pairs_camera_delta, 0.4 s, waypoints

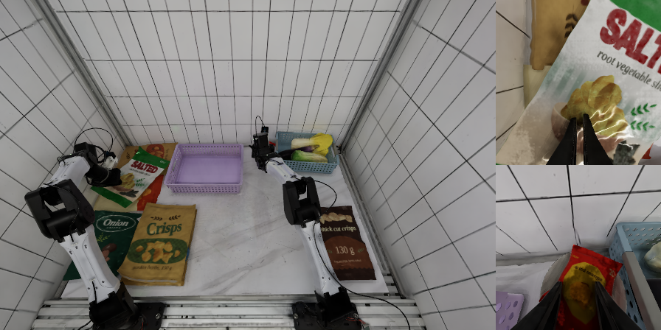R 74 -88 1032, 5 -32 95, 100 9 -3, 48. L -582 80 916, 0 37 93, 99 -11 4, 6. Camera 801, 0 -65 -76

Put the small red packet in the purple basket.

R: position x=-7 y=-8 z=-14 rotation rx=-1.6 ry=-2.1 rz=-2.1 grip=-1 | L: position x=+2 y=-13 z=-20 rotation rx=+0.3 ry=-0.5 rz=+0.5 grip=-3
